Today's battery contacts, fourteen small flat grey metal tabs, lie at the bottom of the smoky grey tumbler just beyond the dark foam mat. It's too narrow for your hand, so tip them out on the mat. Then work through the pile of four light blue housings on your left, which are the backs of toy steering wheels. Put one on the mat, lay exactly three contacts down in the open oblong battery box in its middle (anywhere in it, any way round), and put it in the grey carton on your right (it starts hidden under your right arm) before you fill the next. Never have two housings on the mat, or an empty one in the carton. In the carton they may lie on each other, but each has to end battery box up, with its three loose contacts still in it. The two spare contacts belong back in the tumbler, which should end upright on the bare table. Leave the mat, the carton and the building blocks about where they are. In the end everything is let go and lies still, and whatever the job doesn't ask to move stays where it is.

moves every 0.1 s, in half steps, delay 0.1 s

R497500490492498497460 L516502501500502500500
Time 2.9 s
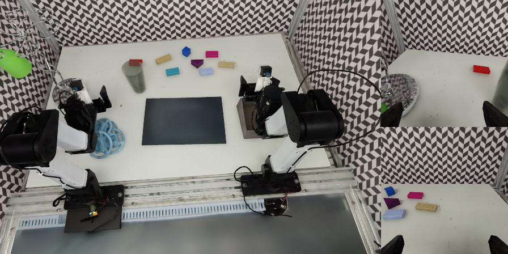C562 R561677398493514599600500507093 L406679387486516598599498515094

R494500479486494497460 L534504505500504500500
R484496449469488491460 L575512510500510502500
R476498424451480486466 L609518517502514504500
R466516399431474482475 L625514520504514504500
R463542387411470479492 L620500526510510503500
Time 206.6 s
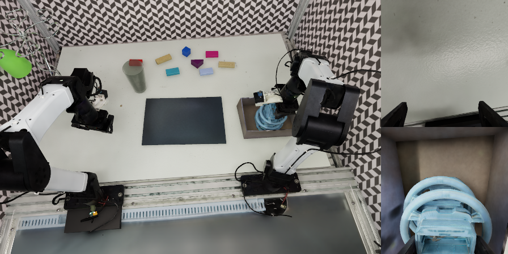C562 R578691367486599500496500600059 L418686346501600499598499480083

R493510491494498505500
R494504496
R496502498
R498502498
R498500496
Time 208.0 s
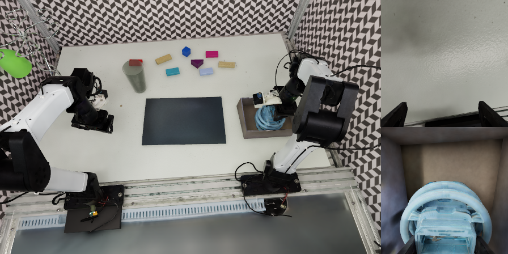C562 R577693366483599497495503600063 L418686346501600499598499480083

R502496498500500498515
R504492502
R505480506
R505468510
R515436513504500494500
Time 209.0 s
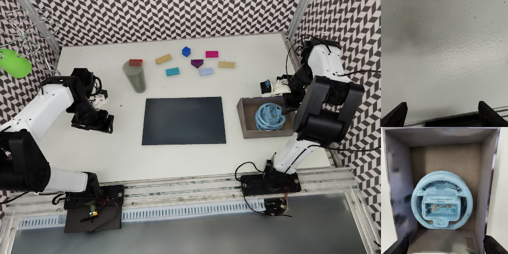C562 R581679368481598497496502600082 L418686346501600499598499480083

R517480491
R512486497500498494500
R512488501502498494500
R514490503505500492500
R514490505505500492500
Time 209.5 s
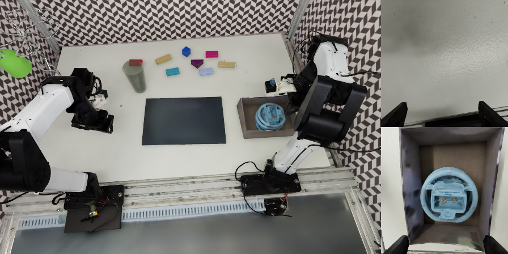C562 R583677366480598494494505600082 L418686346501600499598499480083

R513490507505500492500
R513490507505500492500
R512492505505500492500
R510496501502500494500
R506496500
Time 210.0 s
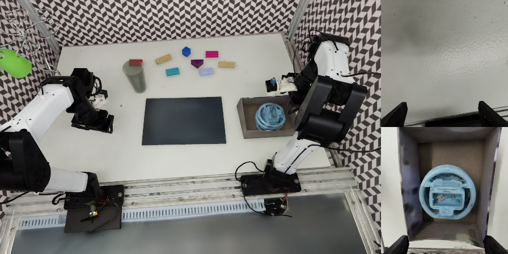C562 R584676367482598495494504600082 L418686346501600499598499480083

R504496500
R502496502
R500496502
R500496502
hold
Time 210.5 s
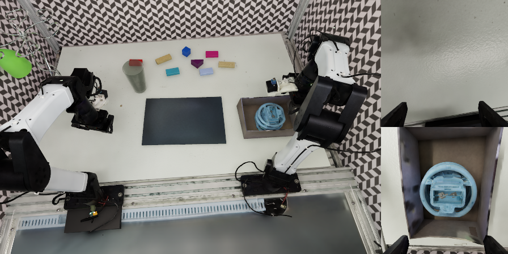C562 R584676366483598495494504600082 L418686346501600499598499480083

hold
hold
hold
hold
hold
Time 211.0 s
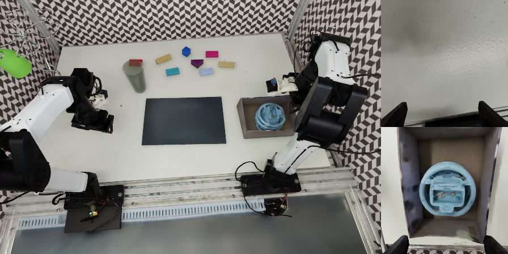C562 R584675367483599496494503600082 L418686346501600499598499480083

hold
hold
hold
hold
hold
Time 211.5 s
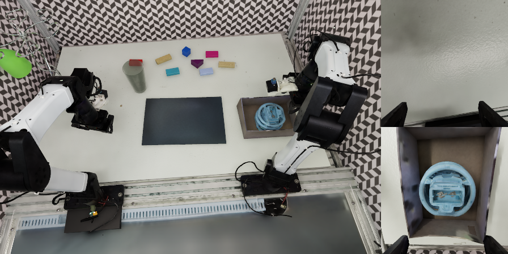C562 R584675367483599496494503600082 L418686346501600499598499480083

hold
hold
hold
hold
hold
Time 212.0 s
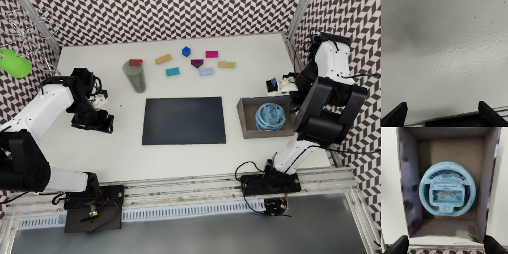C562 R584675367483599496494503600082 L418686346501600499598499480083

done
